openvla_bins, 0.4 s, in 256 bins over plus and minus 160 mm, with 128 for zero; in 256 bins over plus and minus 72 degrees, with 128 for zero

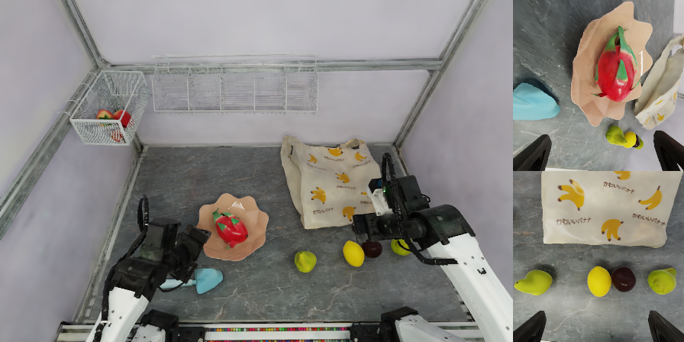R 312 149 739, -6 21 98, 99 -11 9, 96. L -159 219 763, 35 7 93, 42 -90 -9, 96. Camera 891, -1 -63 -78

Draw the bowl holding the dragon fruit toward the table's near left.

done
